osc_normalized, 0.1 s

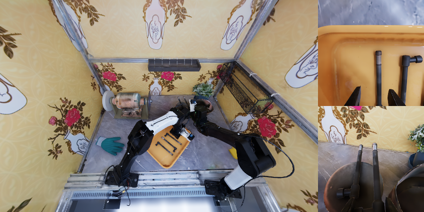R 479 -117 166, 90 23 -36, 26 -96 5, 36. L 278 -45 87, -13 -23 -96, -82 57 -3, 32. Camera -45 74 796, 64 5 -77, 8 -100 0

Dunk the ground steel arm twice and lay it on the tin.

[0.001, 0.002, -0.025, 0.000, 0.000, 0.000, 1.00, -0.006, 0.006, -0.050, 0.002, 0.004, 0.001, 0.27]
